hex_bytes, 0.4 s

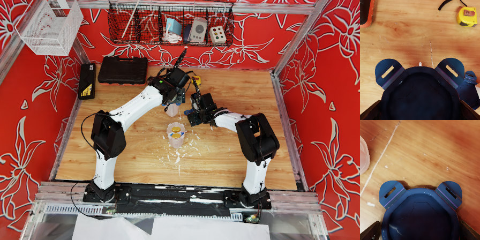R 96 894 519, -27 83 49, 87 0 49, 93. L -38 753 541, -1 84 54, 100 0 2, 86. Camera 908, 1 88 48, 100 -1 0

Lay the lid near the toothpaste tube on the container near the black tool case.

8017F58008038017EA0008017FE7F7800800800313
